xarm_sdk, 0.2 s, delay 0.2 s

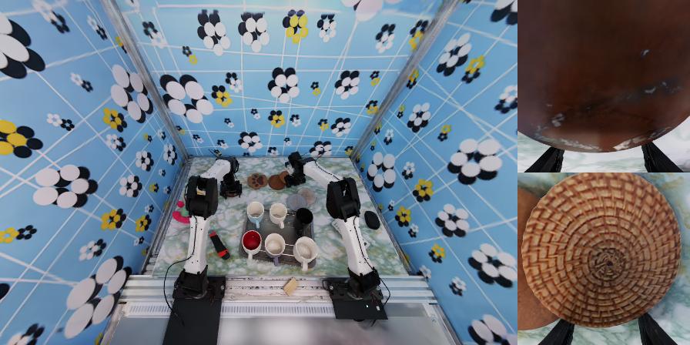R 506 -126 14, 21 8 -97, 33 -94 0, 57. L 423 222 15, -17 -4 -98, 13 -99 2, 73. Camera -46 67 798, 64 1 -77, 0 -100 -1
right.set_servo_cartesian([506.4, -126.0, 14.1, -179.8, -12.9, 19.4])
right.set_gripper_position(525)
left.set_servo_cartesian([423.0, 221.6, 15.0, 179.1, 10.3, 7.1])
left.set_gripper_position(669)

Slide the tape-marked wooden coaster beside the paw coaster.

right.set_servo_cartesian([542.2, -131.6, 11.7, -180.2, -18.0, 19.3])
right.set_gripper_position(514)
left.set_servo_cartesian([472.3, 233.3, 11.0, 179.9, 3.3, 7.2])
left.set_gripper_position(660)
